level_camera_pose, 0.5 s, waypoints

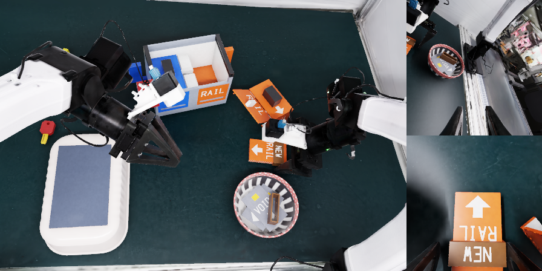R 239 695 299, -52 85 4, 9 1 100, 75. L -5 520 212, 86 29 -42, -12 -69 -72, 25. Camera 714, 8 90 44, 100 -9 0
R560674325448585504509501600075 L499630303586529458488431428025

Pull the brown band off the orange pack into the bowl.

R560674326448585505510500600035 L499630303586529458488431428026
